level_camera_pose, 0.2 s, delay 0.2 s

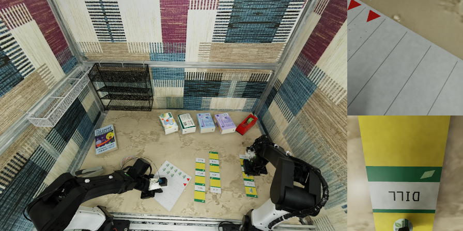R 395 812 347, 0 100 1, 99 0 -12, 0. L -75 818 263, 66 75 -2, -3 1 -100, 0. Camera 834, -1 72 69, 100 1 0
R599703337500600501599500488000 L481704316566575498497501400000

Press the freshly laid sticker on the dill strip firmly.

R598702336500600498599500488000 L480706315564577497498499400000
